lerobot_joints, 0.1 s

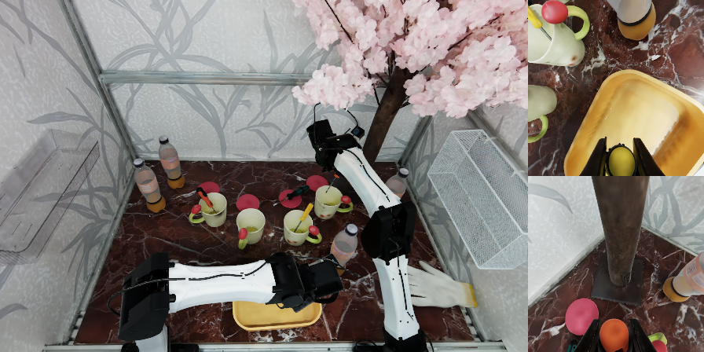R joints 20 133 136 -67 45 59, 534 -235 216, 53 -56 -64, -74 -67 -4, 25. L joints -76 99 79 -52 -26 -13, 159 -51 139, 47 -17 -87, -78 -54 -32, 25. Camera -142 51 886, 67 -1 -74, 1 -100 2
{"right_j1.pos": 20.2, "right_j2.pos": 132.8, "right_j3.pos": 136.0, "right_j4.pos": -67.1, "right_j5.pos": 45.4, "right_j6.pos": 58.5, "right_grip.pos": 27, "left_j1.pos": -76.2, "left_j2.pos": 98.6, "left_j3.pos": 79.0, "left_j4.pos": -52.2, "left_j5.pos": -25.5, "left_j6.pos": -12.8, "left_grip.pos": 27}

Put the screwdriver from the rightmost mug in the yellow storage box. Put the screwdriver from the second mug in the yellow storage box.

{"right_j1.pos": 20.2, "right_j2.pos": 132.8, "right_j3.pos": 136.0, "right_j4.pos": -67.1, "right_j5.pos": 45.4, "right_j6.pos": 58.5, "right_grip.pos": 0, "left_j1.pos": -77.9, "left_j2.pos": 108.1, "left_j3.pos": 86.8, "left_j4.pos": -62.8, "left_j5.pos": -25.8, "left_j6.pos": -8.4, "left_grip.pos": 0}
